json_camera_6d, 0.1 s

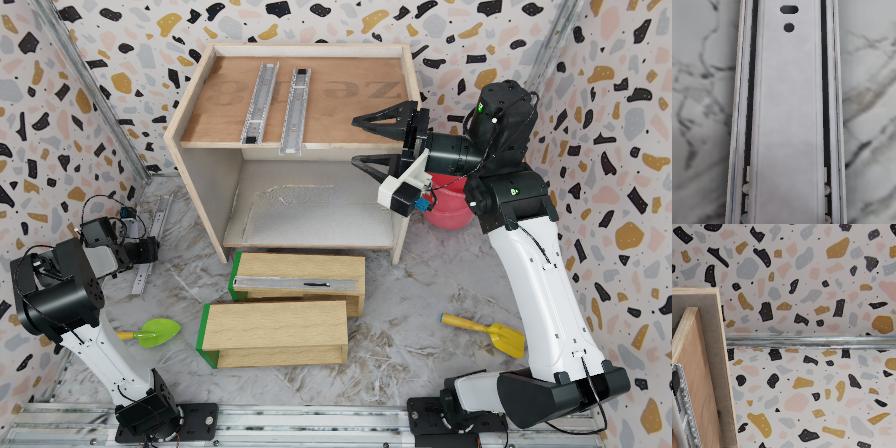R 36 -117 535, -98 -16 14, -1 -62 -78, 66. L -531 61 1032, -6 -13 99, 100 -7 5, 59. Camera 878, 0 -62 -79
{"right": {"position": [0.036, -0.117, 0.535], "rotation": [-0.213, 0.767, -0.605, -0.011, -0.621, -0.783], "gripper": 0.066}, "left": {"position": [-0.531, 0.061, 1.032], "rotation": [-0.065, -0.989, -0.131, 0.996, -0.071, 0.048], "gripper": 0.059}}

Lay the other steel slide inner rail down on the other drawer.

{"right": {"position": [0.036, -0.117, 0.535], "rotation": [-0.213, 0.767, -0.606, -0.011, -0.622, -0.783], "gripper": 0.066}, "left": {"position": [-0.527, 0.044, 1.027], "rotation": [-0.056, -0.984, -0.167, 0.998, -0.062, 0.030], "gripper": 0.060}}
